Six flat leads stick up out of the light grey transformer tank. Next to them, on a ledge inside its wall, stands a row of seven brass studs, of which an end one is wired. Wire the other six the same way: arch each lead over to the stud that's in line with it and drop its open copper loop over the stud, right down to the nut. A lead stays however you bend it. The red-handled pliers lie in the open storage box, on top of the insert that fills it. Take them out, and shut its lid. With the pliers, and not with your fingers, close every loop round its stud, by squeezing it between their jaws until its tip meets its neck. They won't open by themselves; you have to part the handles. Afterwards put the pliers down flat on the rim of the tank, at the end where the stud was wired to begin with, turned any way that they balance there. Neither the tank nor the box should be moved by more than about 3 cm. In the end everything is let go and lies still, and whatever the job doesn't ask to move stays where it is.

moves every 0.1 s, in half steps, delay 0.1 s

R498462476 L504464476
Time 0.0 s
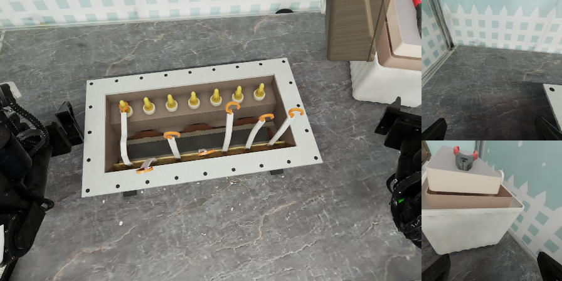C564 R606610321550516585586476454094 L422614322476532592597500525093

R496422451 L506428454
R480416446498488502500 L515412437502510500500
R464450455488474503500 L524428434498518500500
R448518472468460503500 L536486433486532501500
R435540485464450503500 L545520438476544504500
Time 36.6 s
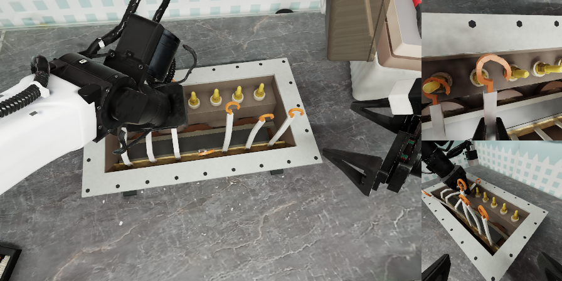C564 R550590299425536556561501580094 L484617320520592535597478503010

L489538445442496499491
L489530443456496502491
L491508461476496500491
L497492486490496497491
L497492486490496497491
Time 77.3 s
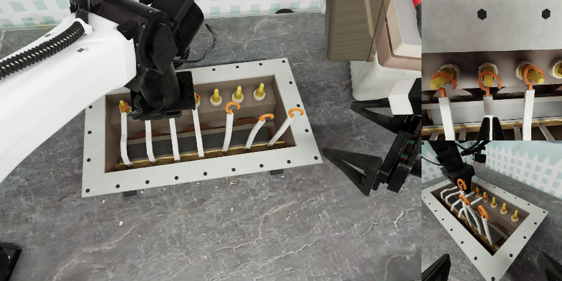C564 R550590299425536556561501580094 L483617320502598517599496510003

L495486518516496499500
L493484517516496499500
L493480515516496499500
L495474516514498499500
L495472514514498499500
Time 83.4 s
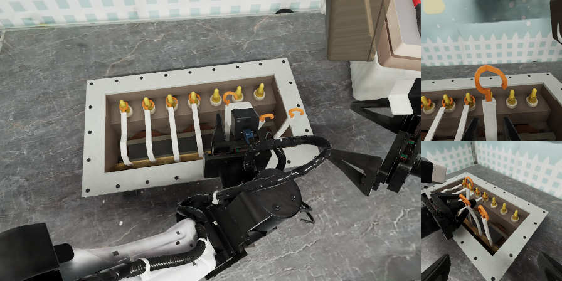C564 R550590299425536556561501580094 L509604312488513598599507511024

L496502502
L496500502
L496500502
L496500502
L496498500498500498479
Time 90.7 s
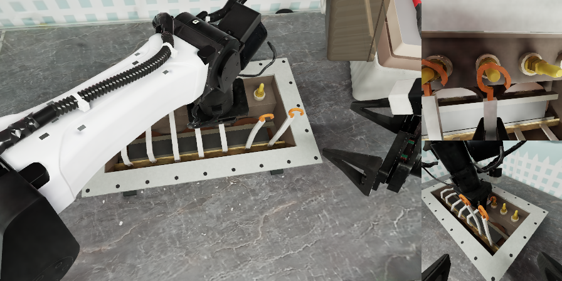C564 R550590299425536556561501580094 L508622320512598518598486512010

L516506499485500489491
L510504499487498493491
L504504498490498495491
L502502498492498495491
L504500500494498496491
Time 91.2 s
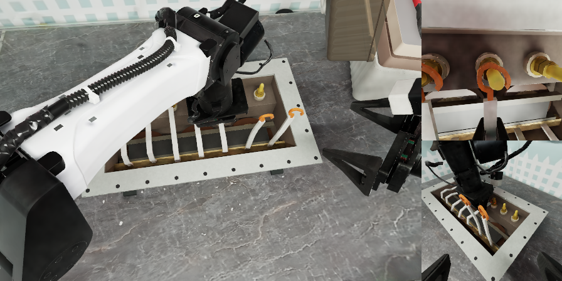C564 R550590299425536556561501580094 L508623320513598513598486513010

L504500500494498496491
L504498500496498496491
L504498500496498496491
L504498500496498496491
L504498500
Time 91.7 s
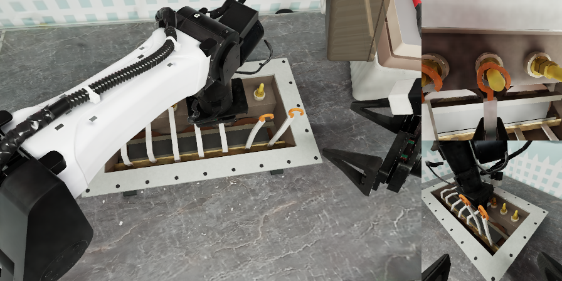C564 R550590299425536556561501580094 L508623320513598512598486513010

L504498500
L504498500
L504498500
L504498500
L504498500
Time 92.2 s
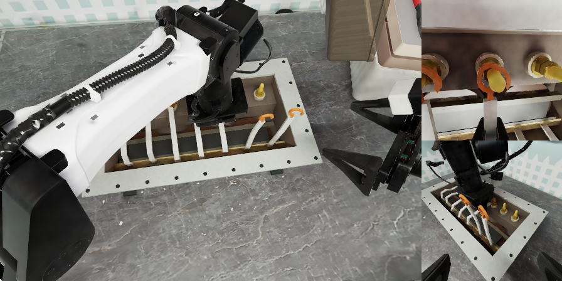C564 R550590299425536556561501580094 L508623320513598511598485514010

L504498500
L504498500
hold
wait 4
L499494506
L495488512
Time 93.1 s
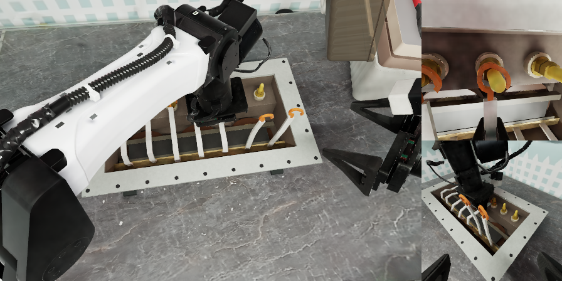C564 R550590299425536556561501580094 L508623320514598511598485514010

L495488510500502498529
L493490509502502498529
L493490509506502501522
L486488521511504507500
L482488525515504509500
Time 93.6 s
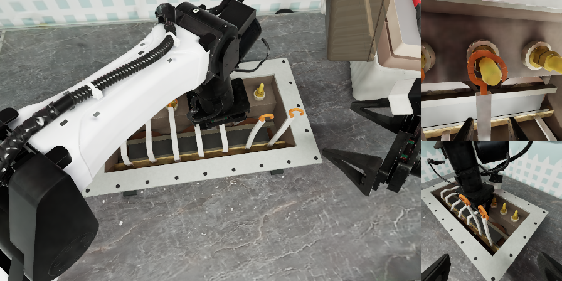C564 R550590299425536556561501580094 L510623318519598504597481517037

L480488528517504511500
L482488527523504510500
L484488525527504510500
L483462517535504509500
L483422511544502508500
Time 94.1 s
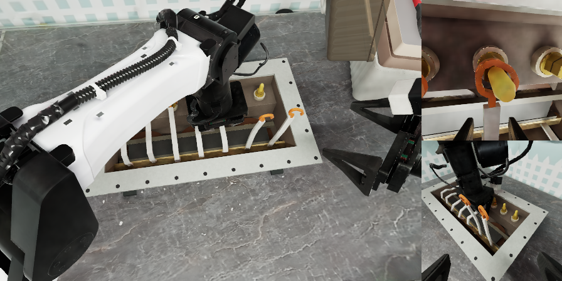C564 R550590299425536556561501580094 L508627318514599506598485516037

L489384509554504505500
L491366513558502503500
R487508489504516502483 L487392517552500504500
R474514478508532503483 L482424519544498506500
R466520471510548505474 L460448517540510507500
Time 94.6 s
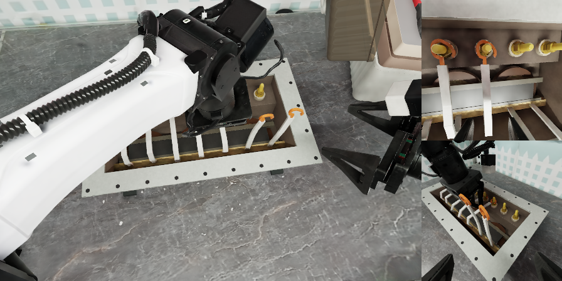C564 R546592296426536557562501579078 L508611316514595529598483509037

R477512484511562509482 L443454515538524507500
R490508501511574511473 L431442514542536504500
R501514510511582513482 L432424524548542500500
R506510521513588513476 L431424530548546498500
R510500529517594515485 L437430529548550498500
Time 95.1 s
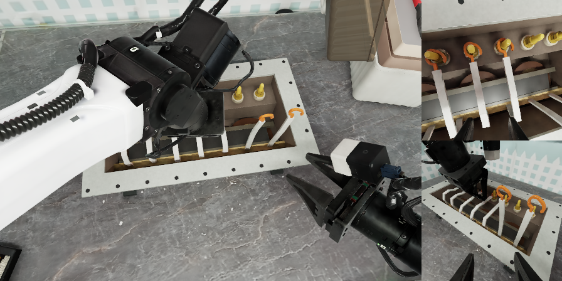C564 R533598285439532573576497565037 L495608313517591538598486489037

R494498544521598518492 L444446525549550496500
R478492548524598522500 L448454520551550492500
R473472558528590528500 L456456520553548486500
R467444561533580539500 L462454525556546483500
R485434561529558543500 L466450527558546479500
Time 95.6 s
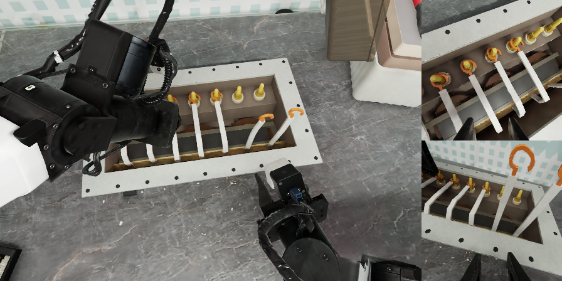C564 R523608292479528594596486526029 L481607312533582547591486462037

R499450554521538534500 L468450527560546479500
R514470551514522523500 L468450523560548477505
R511480555511516515500 L470448522562548477505
R504486552507510511500 L470446518564548479500
R494486548505504508500 L471446514564550479500
